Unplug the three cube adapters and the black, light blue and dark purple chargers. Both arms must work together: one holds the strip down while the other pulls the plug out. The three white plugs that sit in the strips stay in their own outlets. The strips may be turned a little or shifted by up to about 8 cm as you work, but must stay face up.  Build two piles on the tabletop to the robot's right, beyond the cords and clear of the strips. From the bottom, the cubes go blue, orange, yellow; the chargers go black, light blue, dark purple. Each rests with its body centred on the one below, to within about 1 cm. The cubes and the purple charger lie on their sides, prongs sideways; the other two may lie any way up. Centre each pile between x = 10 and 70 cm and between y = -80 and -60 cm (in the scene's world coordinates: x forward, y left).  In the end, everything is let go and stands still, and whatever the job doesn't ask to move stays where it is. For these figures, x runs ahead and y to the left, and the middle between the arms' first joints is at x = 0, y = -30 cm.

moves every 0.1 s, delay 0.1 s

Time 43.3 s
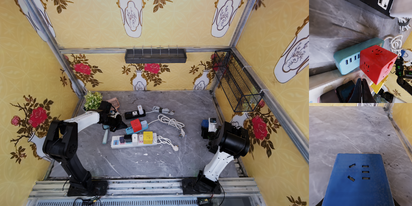C550 R590715377502550587600500498061 L451700368566574513567435535000

R500504497498500501525
R503495504502500498500
R503495504502500498500
R503495504502500498500
R503495503
R502495504
R502495504
R502495504
R502495503
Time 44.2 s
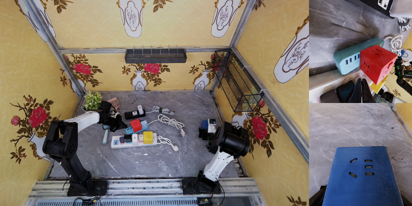C550 R589717375501553585600502498087 L451700368566574513567435535000

R502495503
R501495503
R501495503
R501495503
R501495503
R501496502
R501496502
R500496502
R500496502
R500497502
R501497501
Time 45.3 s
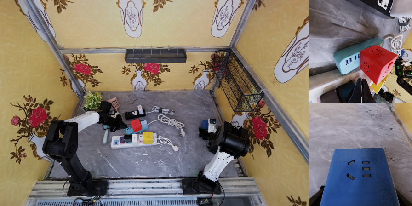C550 R589717376502553585600501497087 L451700368566574513567435535000

R500498501
hold
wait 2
R499491493
R498482487
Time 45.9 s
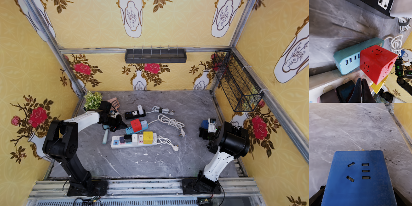C550 R590716376502552586600501497087 L451700368566574513567435535000

R497472476
R493474466497499503500
R484483462493496504500
R476492463490492506500
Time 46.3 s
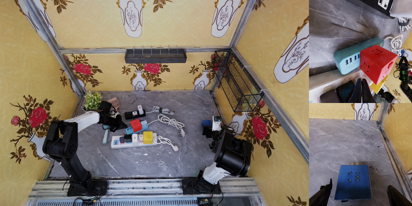C550 R592700372506543590600495496087 L451700368566574513567435535000

R463505470487486506500
R454514476486481507500
R448519483486477506500
R443515488488474505500
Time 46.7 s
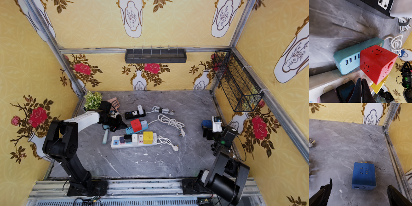C550 R585693366496545589600494508087 L451700368566574513567435535000

R458510492492480504500
R460504494494480502500
R458503494494479501500
R464502496495482502500
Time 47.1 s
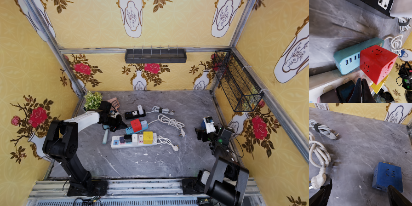C550 R572694365477550583596496529087 L451700368566574513567435535000

R462501495495481502500
R459501494494479501500
R465502494494483501500
R463502493494481501500
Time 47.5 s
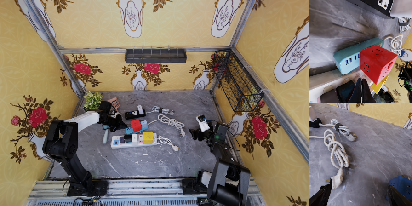C550 R561691365462551577588494547087 L451700368566574513567435535000

R461503492493480501500
R466504493494483502500
R464504493493481502500
R461505491492479501500
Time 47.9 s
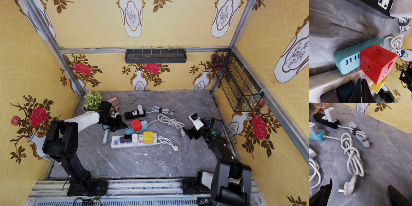C550 R551689365450552569578492562087 L451700368566574513567435535000

R467505492493483502500
R464503491493481501500
R461504490492480501500
R467504491492483501500
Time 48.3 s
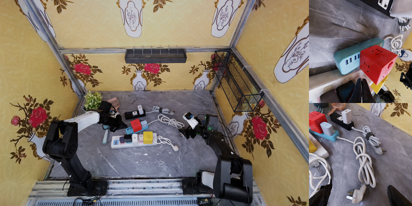C550 R541687365439554558565492575087 L451700368566574513567435535000

R465504492493482501500
R462506492492480500500
R466507493492483501500
R465508495492482501500
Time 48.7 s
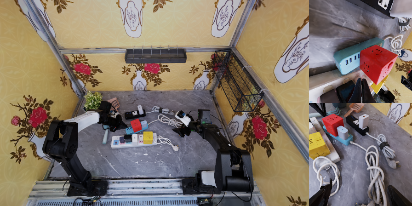C550 R530686366430555545549492586087 L451700368566574513567435535000

R464509496492481500500
R466509497492483500500
R464509497492482500500
R463510497492481499500
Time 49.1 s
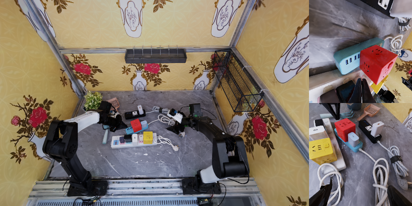C550 R520685368424557532534492594087 L451700368566574513567435535000

R466511497492483499500
R463512497492481499500
R463512496491480499500
R467512496491482499500
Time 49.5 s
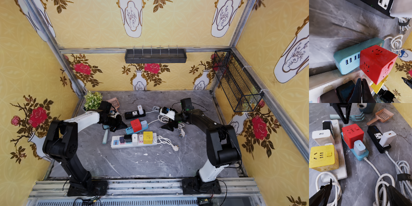C550 R508685372421558519516491598087 L451700368566574513567435535000

R465513494490481499500
R464514492489480498500
R468513492489482498500
R467514491489481498500
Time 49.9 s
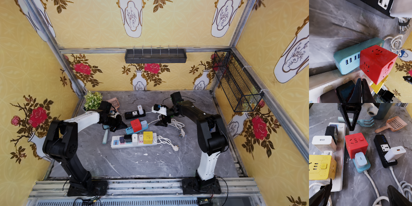C550 R496685376419559504498490599087 L451700368566574513567435535000

R467515489488480497500
R470514490488483497500
R472516486487483497500
R478517482486485496500
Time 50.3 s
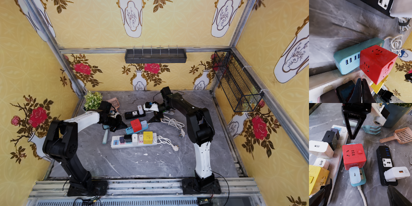C550 R485686380421560491480488597087 L451700368566574513567435535000

R480515485487486496500
R483516484487488496500
R490516481486491496500
R493516481486492496500
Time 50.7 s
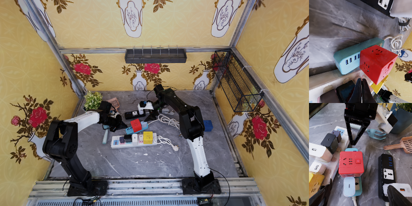C550 R477686382424562481468488594087 L451700368566574513567435535000

R495515482486493497500
R493515484487493497500
R493515482486494497500
R492516482486494496500
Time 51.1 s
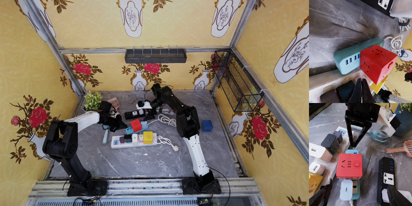C550 R475686383425562477462489592087 L451700368566574513567435535000

R493515482486494496500
R494515482486495496500
R498516481486496496500
R501516480486497496500
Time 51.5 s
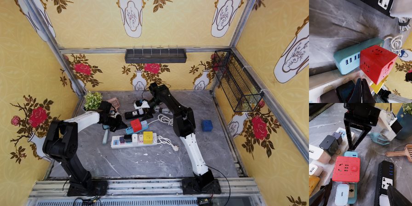C550 R472686383427563473458489590087 L451700368566574513567435535000

R502516481487498497500
R501516482487499497500
R501516483487499497500
R501515483487499497500
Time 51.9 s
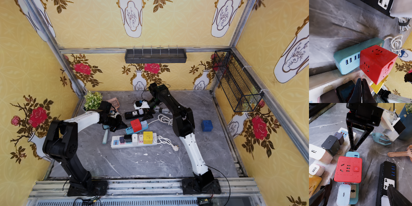C550 R472686382427563472457491590087 L451700368566574513567435535000

R501515485488499497500
R501512488491499497500
R501506492495500498500
R501499496
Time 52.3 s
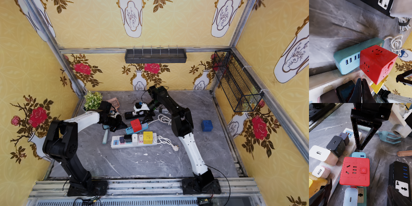C550 R472691379429562465456501590087 L451700368566574513567435535000

R501497499
R500494501
R500493502
R500493502
R500493502
R500494502
R500494502
R500494502
R500494502
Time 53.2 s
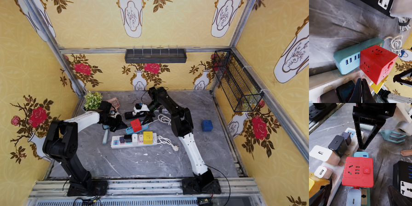C550 R472692378430561463456503590087 L451700368566574513567435535000

R500495501
R500497502
hold
hold
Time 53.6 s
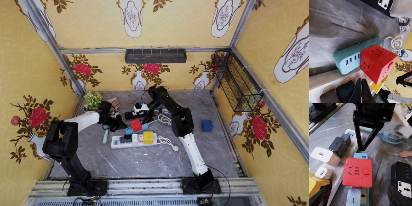C550 R472690378429561464456501590087 L451700368566574513567435535000

R500502501
R500502501
hold
hold
hold
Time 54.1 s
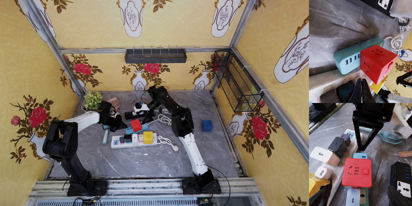C550 R472690378429561465456501590087 L451700368566574513567435535000

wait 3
R497506497 L503507500500502500500
R493510494499502500500 L506514501500503500500
R489515491499503500500 L509521502501504500500
R485515489501503501500 L512524503502505500500
R482512493503503502500 L511522503503505499500
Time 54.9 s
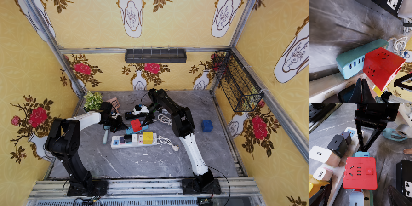C550 R471695376430561464458505591087 L451704369565575511568436536000

R483511497504502502500 L510518503503504499500
R486507501504502502500 L508512502504503499500
R490508501503501501500 L506508502504503499500
R492507500 L505507501504503499500
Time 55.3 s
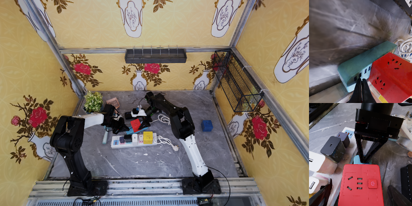C550 R467699374428561466460503591087 L453710369565575509568436535000

R493507499 L504508500503502499500
R494508497 L504509499502502499500
R495511496 L502510498
R495512495 L501513497
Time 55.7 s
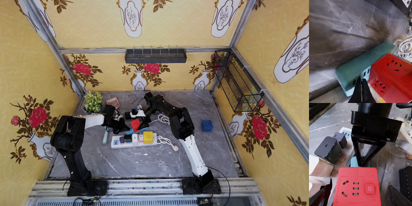C550 R465700374427561468460501592087 L454711370567574511567434533000

R495511496 L500515496
R497510496 L499515495
R498508497 L499514495499502503500
R499507497 L498514494499501504500
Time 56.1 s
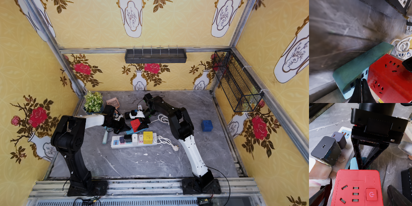C550 R464702373427561468460501592087 L455711370568572512566432532000

R499506497 L498514494499501504500
R500506497 L497514494498501504500
R500506497 L497514494498501504500
R500505497 L497513494498501504500
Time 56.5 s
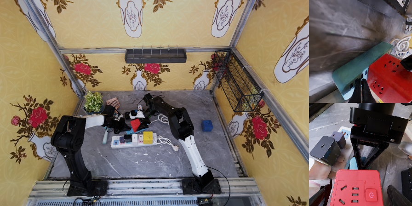C550 R464702373427561468460501592087 L455711370569571512566431530000

R500504498 L497513494497500504500
R500503499 L497513494497500504500
L497513494497500504500
L497513494497500504500
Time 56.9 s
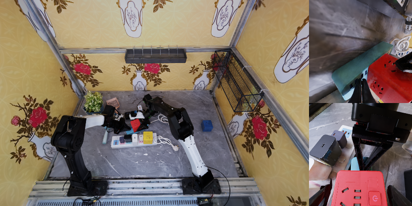C550 R464703373428561467460501591087 L455711370569571512566431530000

L497513494497500504500
L497513494497500504500
R500500500500500500460 L497513494497500504500
R500500500500500500460 L497513494497500504500
R500500500500500500460 L496513494497500504500
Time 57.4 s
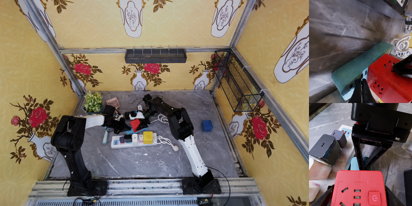C550 R464703373428561468460501592064 L455711370569571512566431530000

R501500500500500500460 L496513494497500504500
R500500500500500500460 L497513494497500504500
R500500500500500500460 L497513494497500504500
R501497500 L497513494497500504500
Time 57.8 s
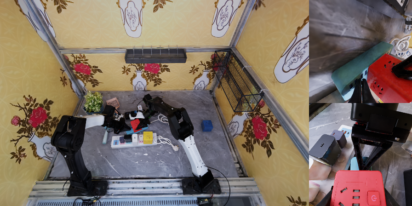C550 R464703373428562468460501592059 L455711370569571512566431530000

R501493500 L496513494497500504500
R500491500 L496513494497500504500
R500489500 L496513494497500504500
R500486500 L496513494497500504500
R501485500 L496513494497500504500
R500483500 L496513494497500505500
R500481500 L496513494497499505500
R500478500 L496513494497499505500
R500475500 L495513494497499505500
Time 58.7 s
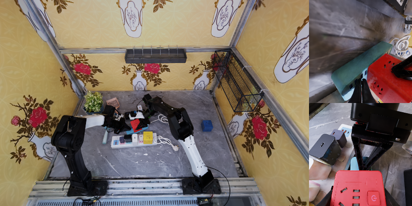C550 R464703373429563468460501592059 L455711371570570512565430529000

R500470500 L495513494496499505500
R499466500499500503490 L494513494496499505500
R499467500499500504490 L494513494496499505500
R498468500499500505490 L493513495496499506500
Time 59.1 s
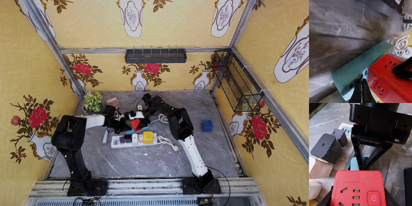C550 R465702373431565468460503592060 L456710371571570512565429528000

R497470500499500506490 L492514495496498506500
R497470500499500506490 L492514495496498506500
R497470500499500506490 L492514495496498506500
R497470500499500506490 L492514495496498506500
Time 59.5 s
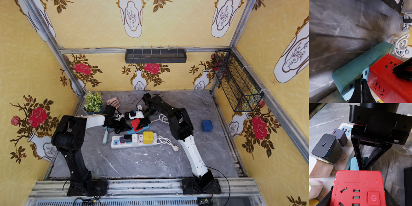C550 R465702373432566468460503592060 L456710371571569512565429527000

R496472500499500507490 L492514495496498507500
R496479499500499506490 L492512495496498506500
R498493500 L492512495496498506500
R500506501 L492512495496498506500
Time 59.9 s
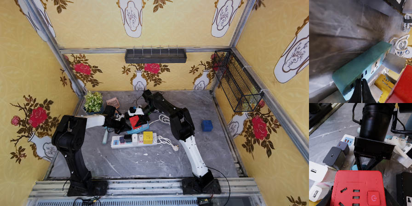C550 R464692372428561467460501592060 L456711371571570512565429528000

R501512502 L492512495496498506500
R501512502 L492512495496498506500
R501512502 L492512495496498506500
R501512502 L492512495496498506500
R501512502 L492512495496498506500
R501512501 L492512495496498506500
R501511501 L492512495496498506500
